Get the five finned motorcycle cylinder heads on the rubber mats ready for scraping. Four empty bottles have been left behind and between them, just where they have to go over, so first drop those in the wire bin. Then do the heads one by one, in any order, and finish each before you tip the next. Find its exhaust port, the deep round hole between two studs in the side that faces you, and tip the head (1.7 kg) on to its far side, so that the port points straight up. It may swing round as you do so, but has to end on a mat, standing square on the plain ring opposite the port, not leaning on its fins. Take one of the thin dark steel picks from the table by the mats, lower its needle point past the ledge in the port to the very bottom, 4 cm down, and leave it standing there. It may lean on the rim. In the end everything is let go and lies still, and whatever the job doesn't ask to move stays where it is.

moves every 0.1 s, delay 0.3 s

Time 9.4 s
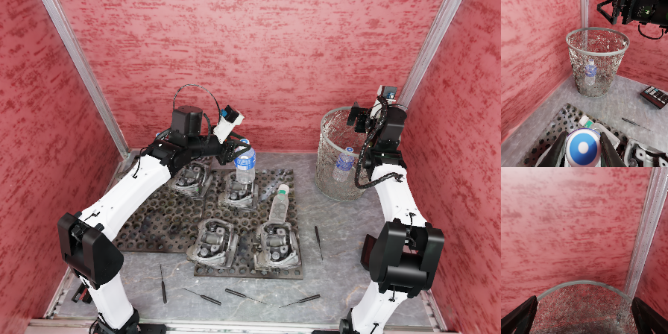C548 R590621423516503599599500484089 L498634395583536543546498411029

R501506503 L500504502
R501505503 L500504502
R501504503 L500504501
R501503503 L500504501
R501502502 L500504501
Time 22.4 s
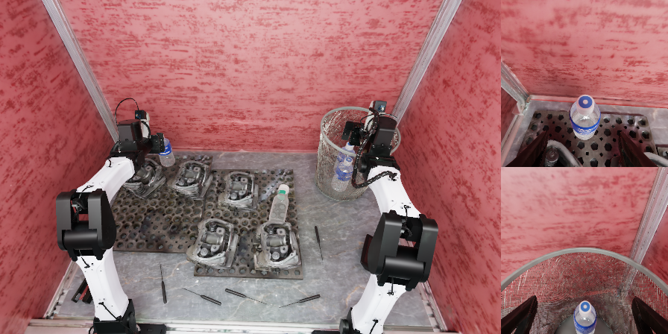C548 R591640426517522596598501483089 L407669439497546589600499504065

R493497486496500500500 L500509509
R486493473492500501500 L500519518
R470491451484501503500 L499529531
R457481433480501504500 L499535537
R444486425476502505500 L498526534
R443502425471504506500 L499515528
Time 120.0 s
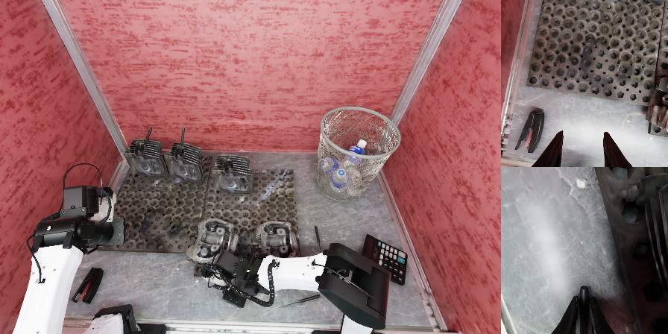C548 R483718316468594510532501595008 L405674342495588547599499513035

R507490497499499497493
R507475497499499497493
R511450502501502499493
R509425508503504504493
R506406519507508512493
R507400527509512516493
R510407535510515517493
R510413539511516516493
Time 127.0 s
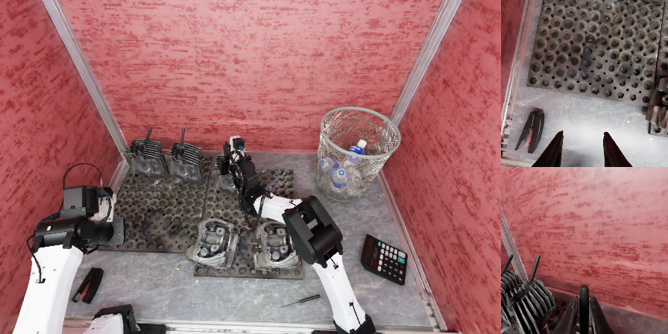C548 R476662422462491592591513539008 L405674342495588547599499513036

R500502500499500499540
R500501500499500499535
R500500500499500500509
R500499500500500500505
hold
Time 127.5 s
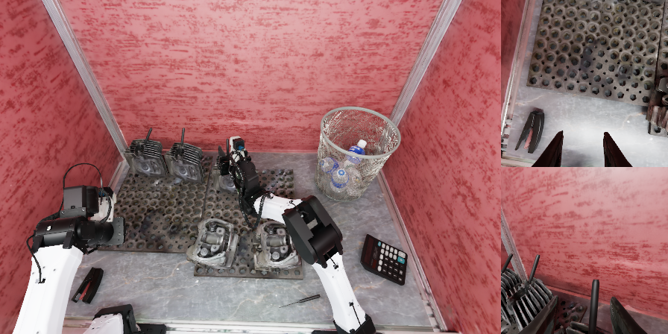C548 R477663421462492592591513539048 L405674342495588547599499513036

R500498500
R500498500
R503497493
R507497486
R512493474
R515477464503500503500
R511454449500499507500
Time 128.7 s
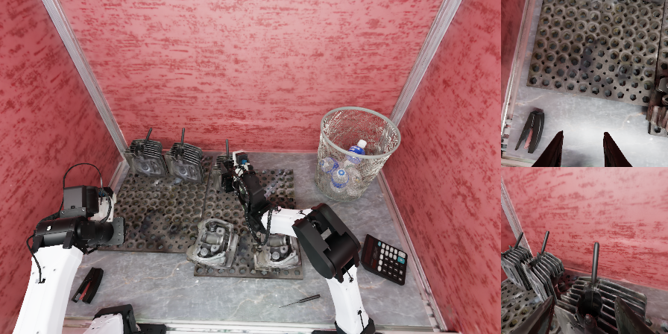C548 R480666403459504591591513540054 L405674342495588547599499513036

R514520427471505496495
R519528428471506494500
R527533429472508492494
R533533430474509491500
R541533433477511489494
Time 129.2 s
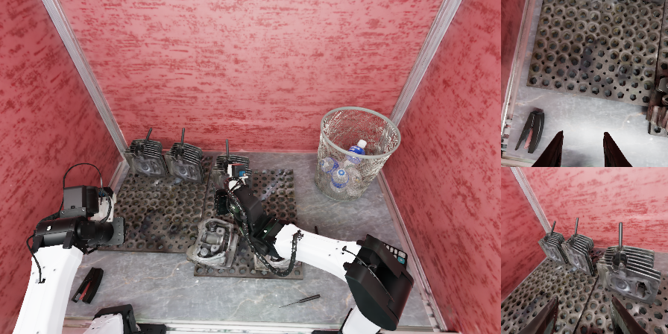C548 R477657372454525585588527540046 L405674342495588547599499513036

R546533435480512487500
R553535440483513486494
R559536443486514484500
R565540452490515483494
R568543459493515482500
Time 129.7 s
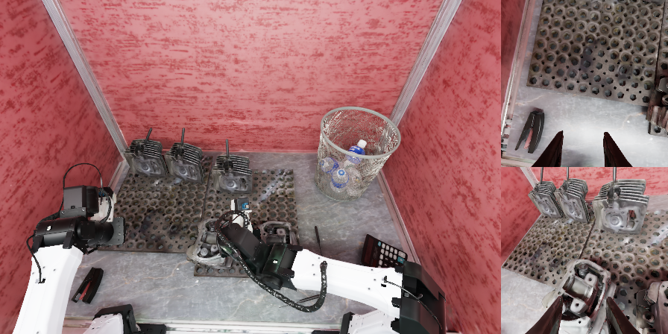C548 R484667342461554575592527529037 L405674342495588547599499513036

R565544475498515483494
R558541487501513484500
R545531499504511489500
R532521505505508493500
R518508506505506497500
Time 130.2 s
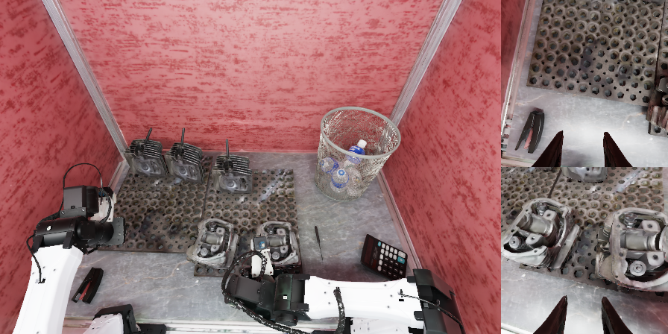C548 R503686322482571569598508517028 L405674342495588547599499513036

R509499506505504500500
R504493506505504502500
R504493506505503501500
R505494505504503501500
R505494505504503500500
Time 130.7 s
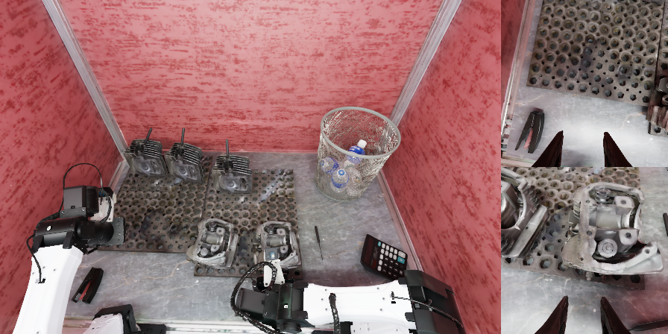C548 R511695321493572569599499512027 L405674342495588547599499513036

R505495504504503500500
R504496503503502500500
R504498502
R503499500
R502500500
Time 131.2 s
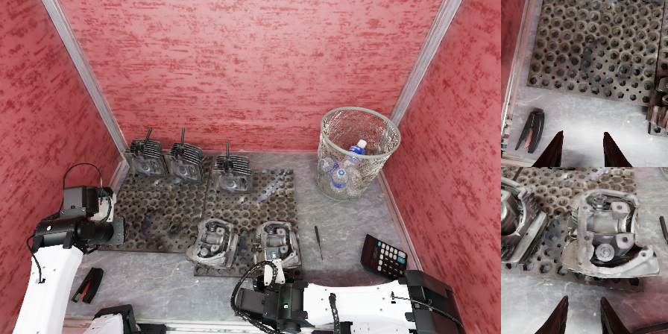C548 R512693323494569572600499509027 L405674342495588547599499513036

hold
hold
hold
R499507501
R499515503
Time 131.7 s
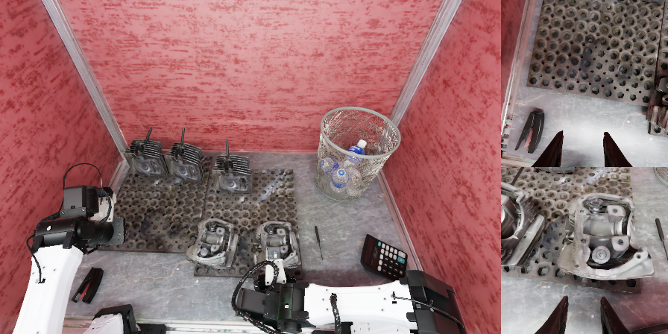C548 R513693323494568573600499509027 L405674342495588547599499513036

R498523505
R495527506499500501500
R492524506
R490520505
R489512504
R490507504
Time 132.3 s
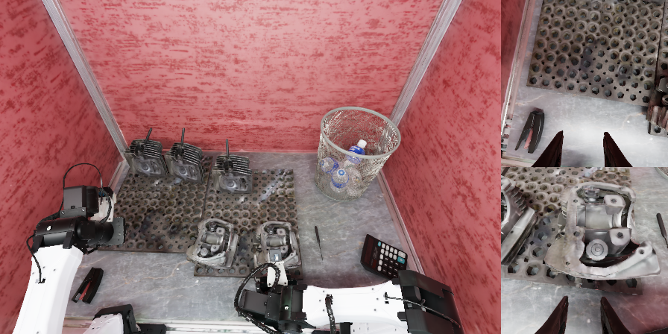C548 R515699324496568573600497507027 L405674342495588547599499513036

R491505506
R493505507
R494505507
R494506505498498499500
R493506503497498499500
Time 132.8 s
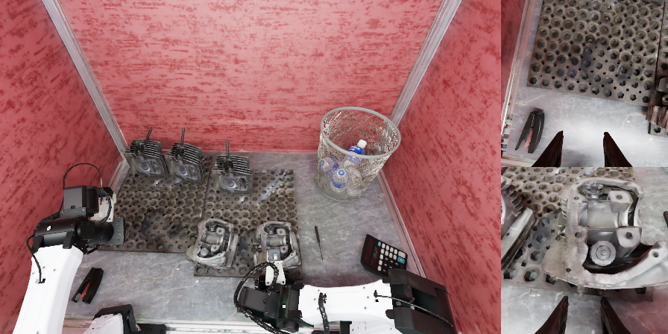C548 R513702326496567574600500506027 L405674342495588547599499513036

R493506502497498499500
R493505501497498500500
R492504500497497500500
R492504500498497501500
R493504500498498501500
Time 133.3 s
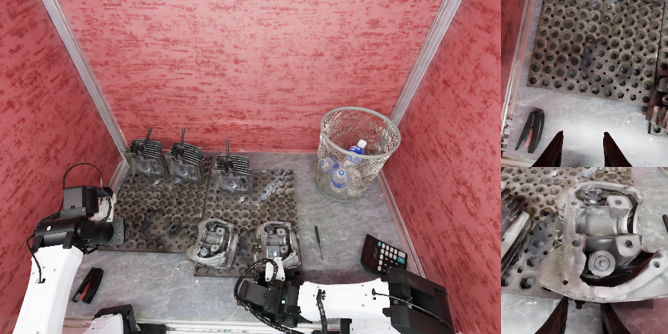C548 R514702329497567574600498506027 L405674342495588547599499513036

R493504499498498501500
R494504499498498501500
R494504499498499501500
R494504499
R494504499498499502500
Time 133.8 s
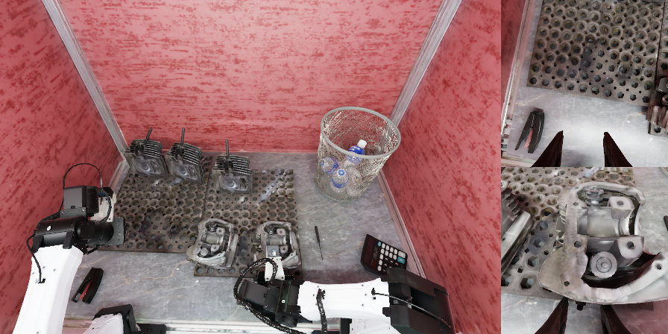C548 R513702329496567574600497507027 L405674342495588547599499513036

R494504499498499502500
R494504500498499502500
R494504499498499502500
R494504499498499502500
R494504499498499502500
R495501491498499502500
R496499483498499502500
R497487481
R500473482
R501466489
R503466492500503502500
R507479494
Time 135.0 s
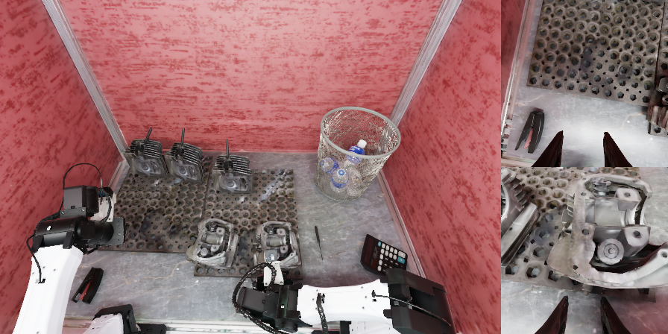C548 R512702325495569573599497510027 L405674342495588547599499513036

R508488496
R507493498
R504492499
R502491499
R502491499
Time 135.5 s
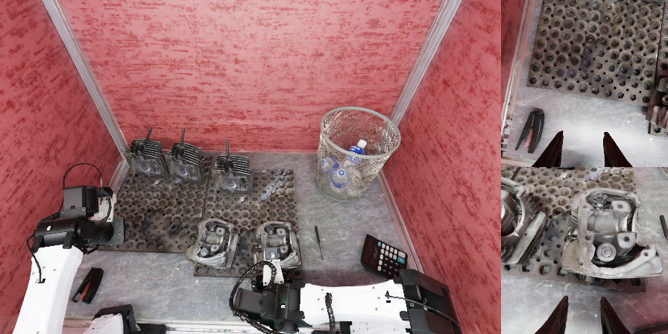C548 R512695323495570572600499508027 L405674342495588547599499513036

R501492499
R500493500
R500496501
R500498502
hold
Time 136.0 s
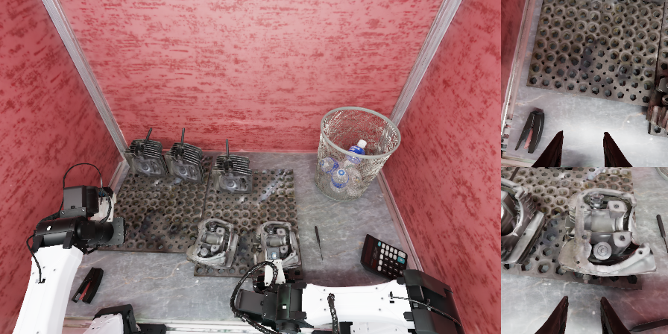C548 R512693322495570572600499508027 L405674342495588547599499513036

hold
hold
hold
R499508502
R499515504
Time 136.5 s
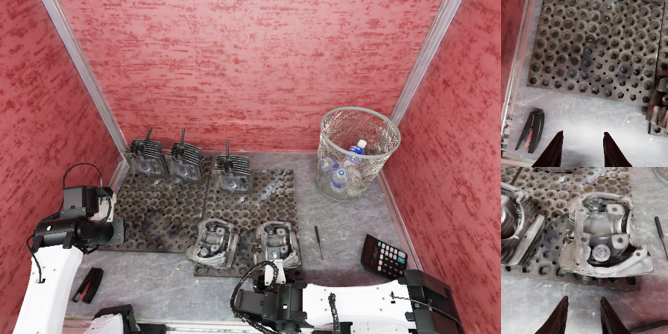C548 R512692322495569573600499507027 L405674342495588547599499513036

R500525506
R502534507
R501533507499499497500
R499527506
R497518505
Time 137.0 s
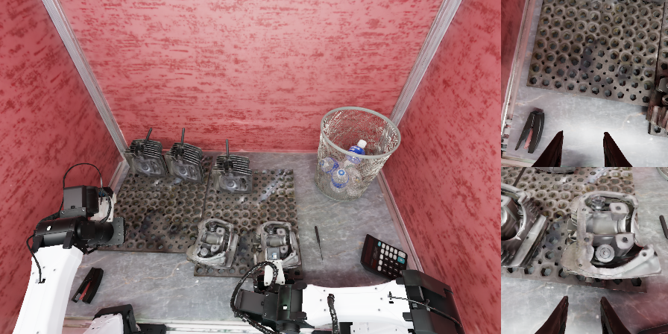C548 R512695323494568573600501507027 L405674342495588547599499513036

R498513505
R500511506
R501511506498498497500
R502512506498498497500
R502513504497498497500
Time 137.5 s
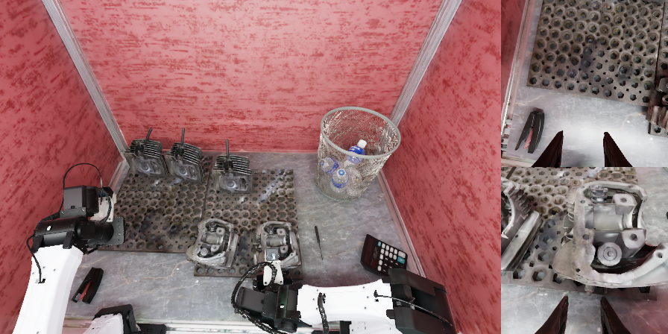C548 R511700326494567574600501507027 L405674342495588547599499513036

R502513503497498497500
R502513502496498497500
R502513501497498497500
R502512501497499497500
R503511501498499498500
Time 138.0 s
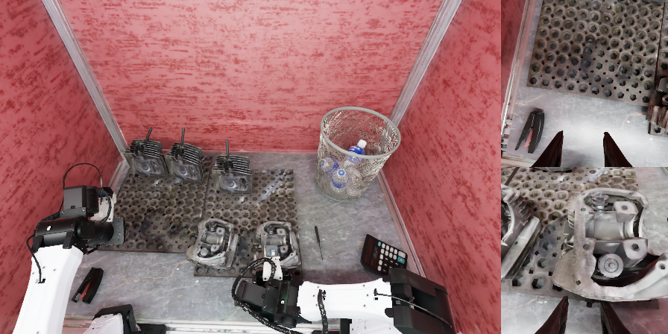C548 R511700328494567574600501507027 L405674342495588547599499513036

R503511501498500498500
R503511501498500498500
R503510501
R503507501
R501504499
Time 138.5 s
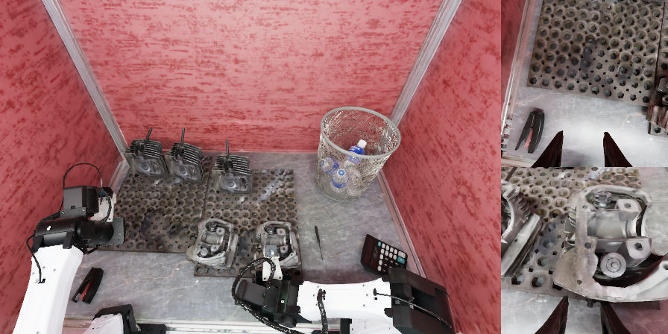C548 R511701328494568573600501508027 L405674342495588547599499513036

R501504499
R501503499
R501504499
R501503499
R501503499
R501503499
R501504499
R501503499
R501503499
R503508500
R504513501
R503510501
R503506499
R503506498496500498500
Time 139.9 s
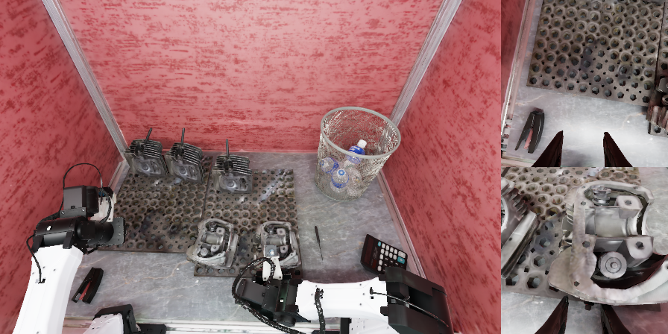C548 R511702329494568574600500508027 L405674342495588547599499513036

R503507498496500498500
R503506498496500498500
R503506498496500498500
R503506498496500498500
R503506498496500498500
R503506498496500498500
R503506498496500498500
R503506498496500498500
R503506498496500499500
R503506498496500498500
R503506498496500498500
R503506498497500499500
R502504496497500499500
R502503494496500498500
R502504495496500498500
R503506496496500498500
R503505498497500498500
R503505499497500498500
R502505499497500499500
R502505499497500499500
R503505499496500499500
R502505499497500499500
R502505499497500499500
R503505499497500499500
R502505499497500499500
R503505499497500499500
R503505499497501499500
R502505499497501499500
R502505499497501499500
R502505499497501499500
R503505499497501499500
R502502494497501499500
R501498490497501499500
R503501488497501499500
R503503487497500499500
R500502489
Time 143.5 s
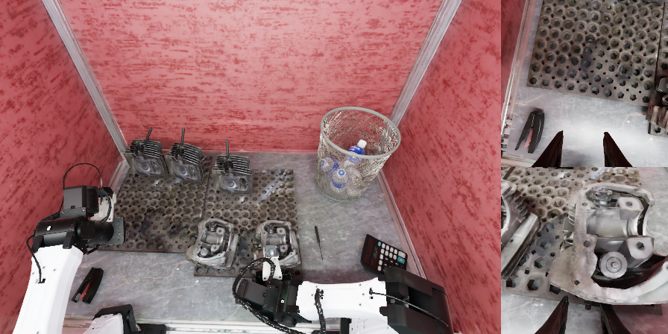C548 R511702329494567574600499508027 L405674342495588547599499513036

R500503492
R501503494
R501503494
R500502494
R500502494
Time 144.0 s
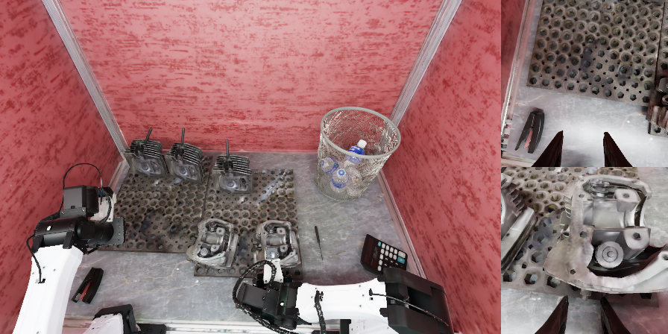C548 R512703327495568573600499508027 L405674342495588547599499513036

R500502494
R500501494
R501501495
R501501497
hold
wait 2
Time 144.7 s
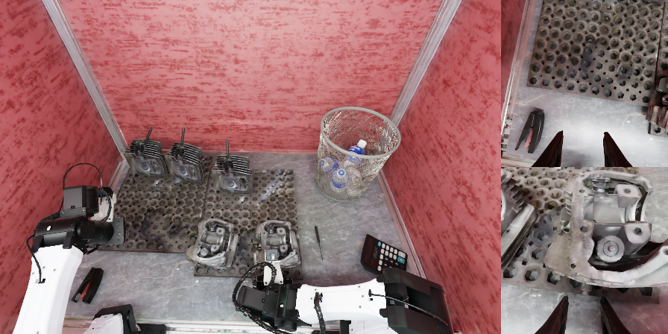C548 R512704326495568573600499508027 L405674342495588547599499513036

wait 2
R499499503
R498499505
R498499508
R497499510
R497499511
R497499509
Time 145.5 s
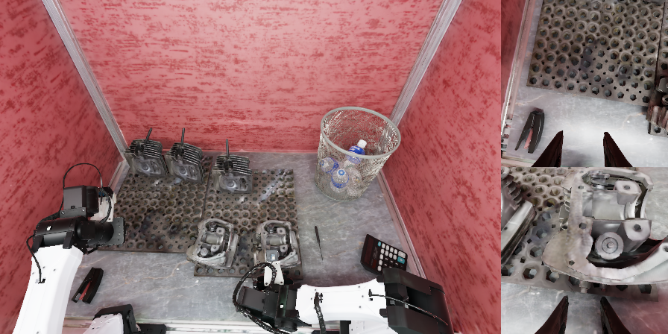C548 R513704326495569572600498508027 L405674342495588547599499513036

R497499506
R497500504
R498500504
R498500504
R499500504
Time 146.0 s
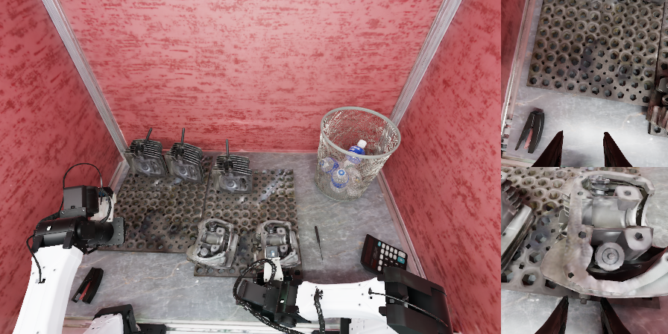C548 R512704328495569572600499508027 L405674342495588547599499513036

R499500503
hold
hold
hold
hold
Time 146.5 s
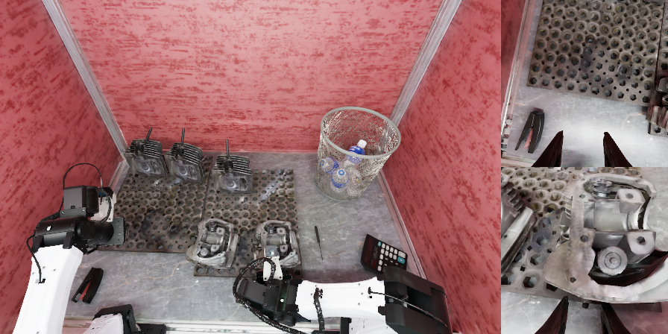C548 R512704329495569572600499508027 L405674342495588547599499513036

hold
R501500500500501500473
R502500500500501500473
R500499499500500501490
R500499499500500501490
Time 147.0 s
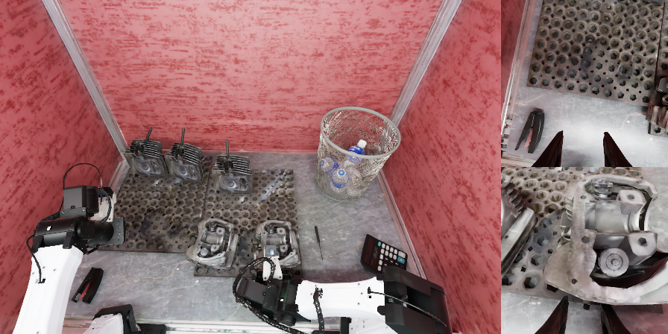C548 R512704329495569573600499508019 L405674342495588547599499513036

R500499499500500501490
R500498499
R494487504504502505490
R488476510509505509490
R486465514511505512490
R484455518513506514490
R484446521513506514490
R483437523514506514490
R484429527515506515490
R485422530517506514490
R486418533518505513490
R486418536519505513490
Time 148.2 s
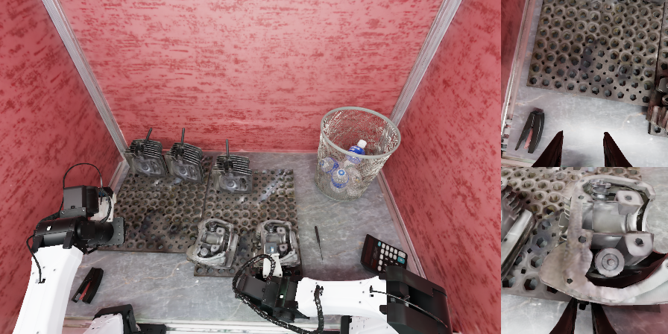C548 R512702330496571571600500507011 L405674342495588547599499513036

R487419538517504512490
R487420541516503512490
R485421549508502511490
R484423555500501509490
R485435558490500506490
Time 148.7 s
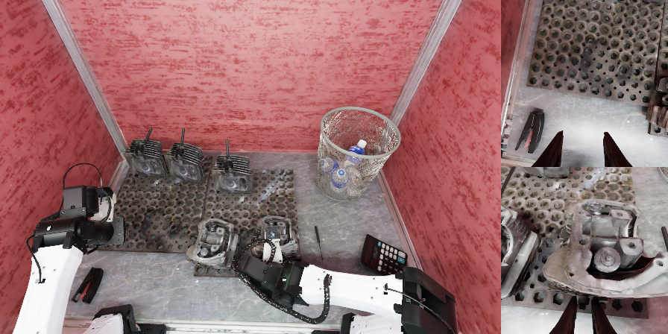C548 R512693336496572569600501504011 L405674342495588547599499513036

R485452554484496502490
R485469547481494500490
R487481542479493498490
R486490539486493499490
R487496537492494500490
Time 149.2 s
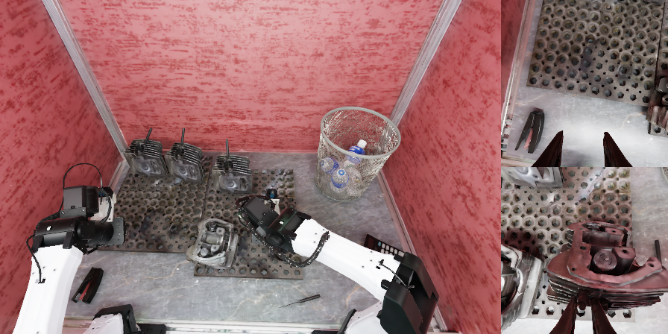C548 R511680352499587549600502499011 L405674342495588547599499513036

R488503533495495500490
R487508533495496499490
R487511534497496499490
R488514533497496500490
R490517529498497501490
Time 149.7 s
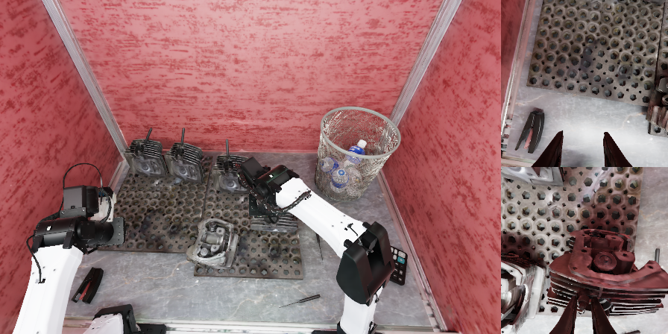C548 R509678365501595530600498502011 L405674342495588547599499513036

R492518526
R492518520499498500490
R492519515
R491510506500498501526
R490502499500498502526
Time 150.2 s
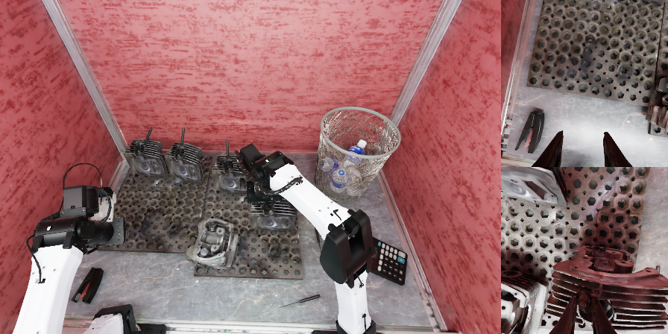C548 R508678376501595530600498504011 L405674342495588547599499513036

R491496496501498502520
R493491494502498501500
R495481490504498501500
R496472485506499501500
R496467479507499502500
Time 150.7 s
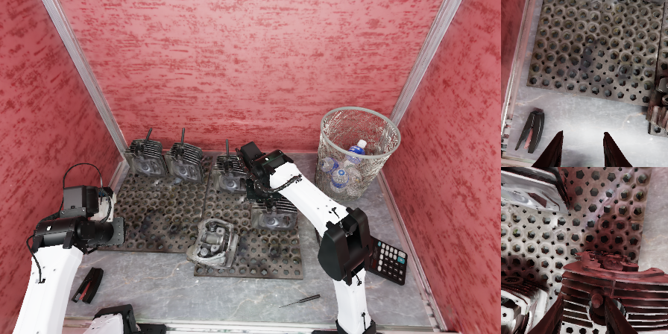C548 R507679378500595531600499504036 L405674342495588547599499513036

R497464476508499503500
R501472482506500502500
R505483491504501500500
R505492497
R504495497
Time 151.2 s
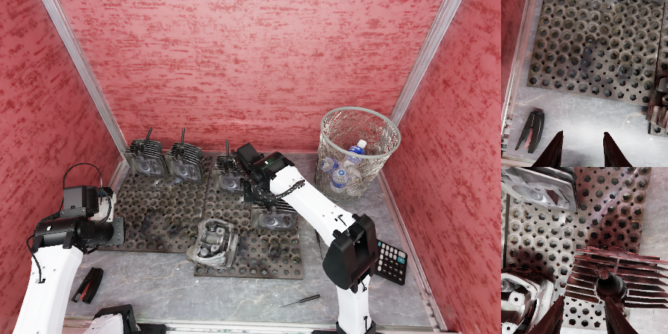C548 R505672373498593536600500507036 L405674342495588547599499513036

R504495497
R504495497
R503495497
R501495498
R501495498
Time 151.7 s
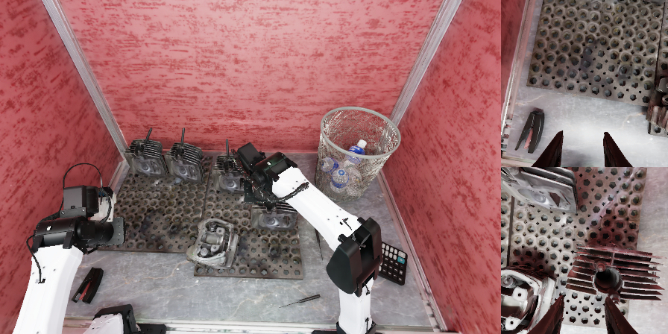C548 R506670372498593538600499506036 L405674342495588547599499513036

R500495499
R500496499
R500498500
hold
hold
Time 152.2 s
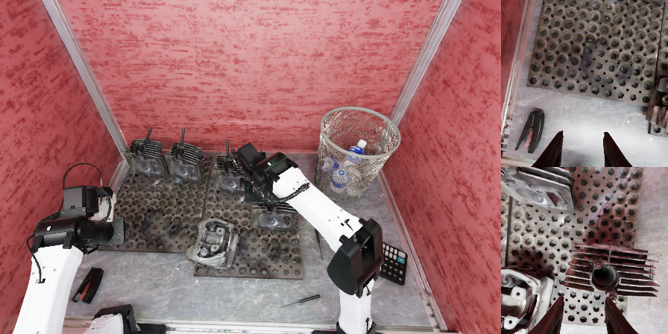C548 R506669372499592538600499506036 L405674342495588547599499513036

hold
R509495492498500500500
R519490484496500500500
R538486471490501500500
R552484462486501500500
R565498463481501499500
R569513464476499498500
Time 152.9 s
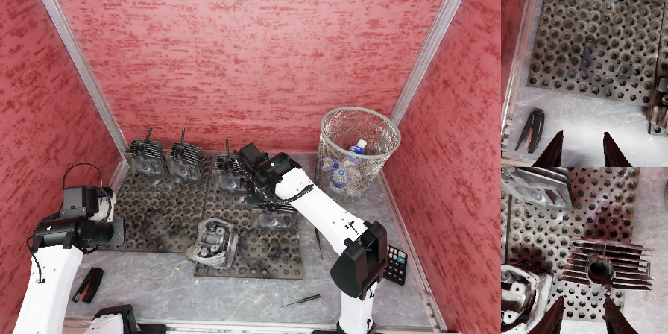C548 R510666368499593537600499506036 L405674342495588547599499513036

R565534473473497498500
R559546481472496499500
R549556492473495500500
R541559501476494502500
R530566513479494503495
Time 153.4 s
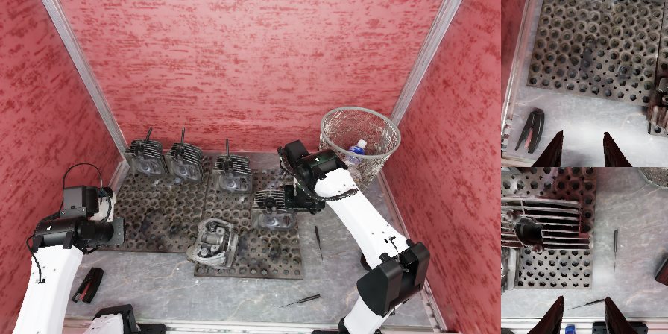C548 R539669357503599514600498498036 L405674342495588547599499513036

R524573521480494503495
R515568525484495503500
R511562526488495504500
R506548521492496504500
R503537518494497504500
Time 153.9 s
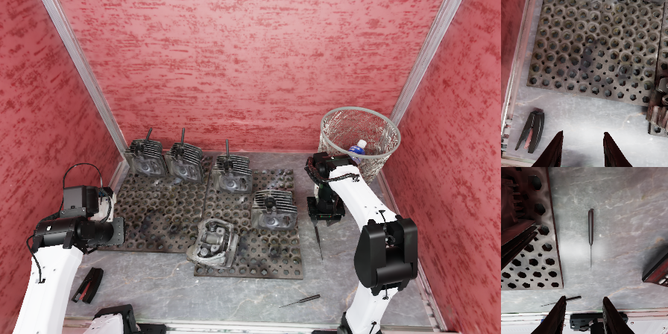C548 R554689360503599489600496498032 L405674342495588547599499513036

R500523512496498504500
R498513508497499504500
R498508504498499504500
R498506503497499503500
R499507502497499503500
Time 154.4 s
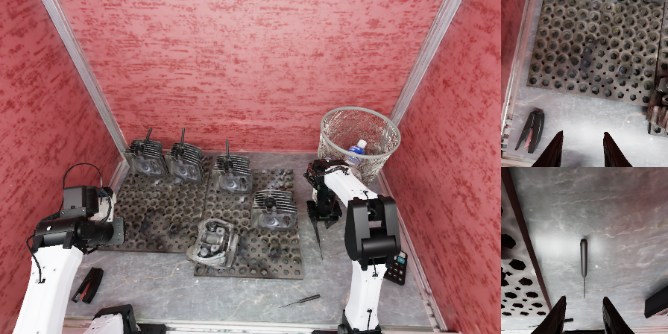C548 R557704366503598481600497501031 L405674342495588547599499513036

R499507501497500503500
R499507499496500503500
R499505498497500502500
R499502499
R499500498
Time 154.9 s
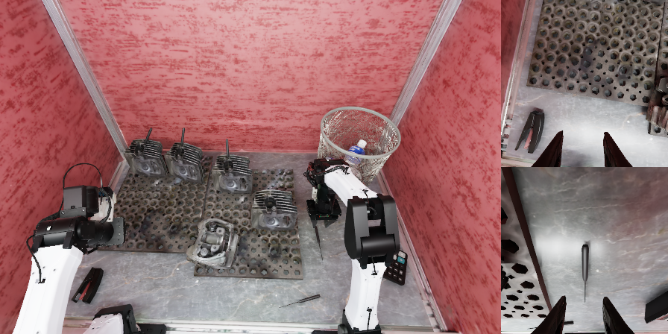C548 R557705367502598482600499501031 L405674342495588547599499513036

R500499498
R500499498
hold
hold
hold
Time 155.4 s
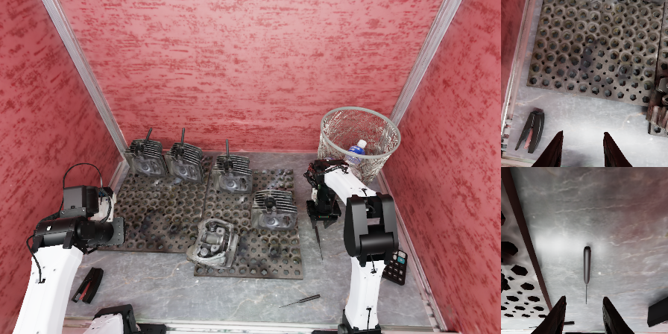C548 R556706367500598480600500502031 L405674342495588547599499513036

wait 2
R501512501
R502525502
R502533501500501500500
R503538500
R502531501
R501524503
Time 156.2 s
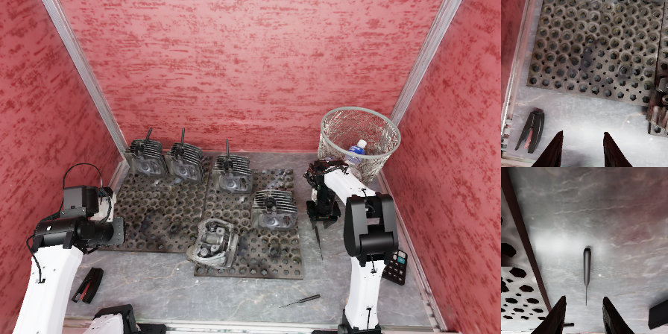C548 R557710367500598479600500502031 L405674342495588547599499513036

R501517503
R501515502
R501512500
R501511498
R501509497
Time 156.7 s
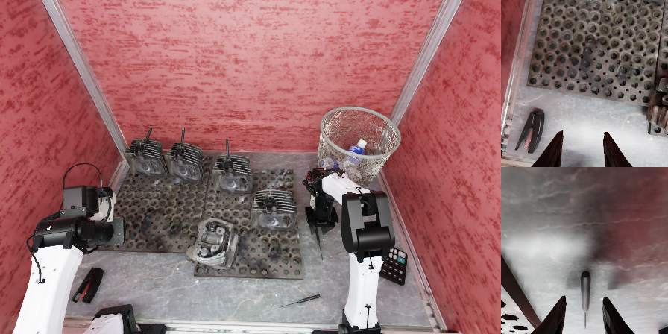C548 R557717368500598480600500501031 L405674342495588547599499513036

R501508497
R501508497
R501508497
R501507497
R501504498
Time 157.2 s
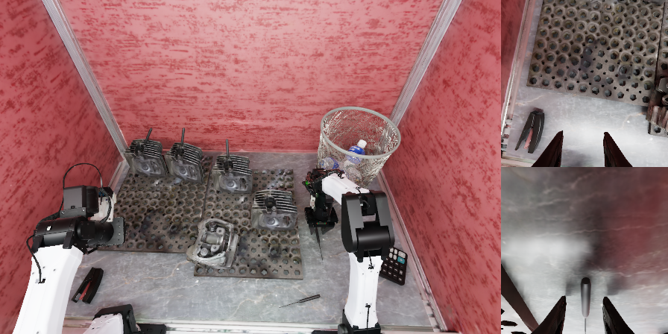C548 R557718368500598480600500501031 L405674342495588547599499513036

R501502499
R501502499
R501502499
R501502499
R501502499
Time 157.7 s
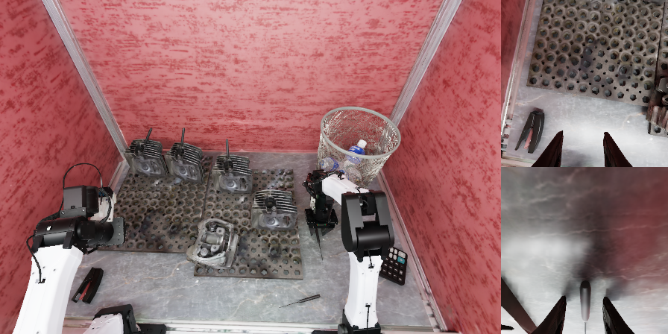C548 R557719367499598480600501501031 L405674342495588547599499513036

R500502499
R500502499
R501502499
R501502499
R501502499
R501502499500500499469
R500502499500500499469
R500501500500501499489
R500501500500501499493
R500501500500500499493
R500501500500500500493
R500487500
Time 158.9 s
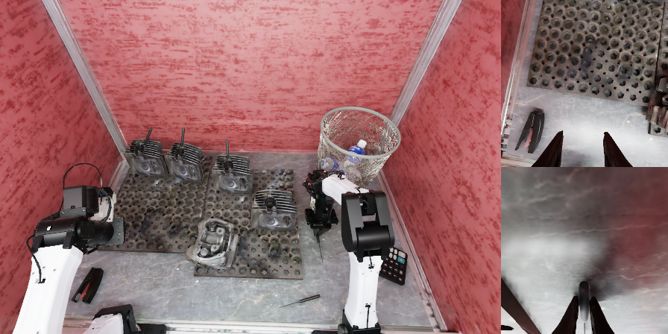C548 R557719367499598480600501501008 L405674342495588547599499513036

R500473500
R497448499503498501493
R493425500507497502493
R485407503514493505493
R478398504519490508493
R469400504521487510493
R463407505521485511493
R460413506521485512493
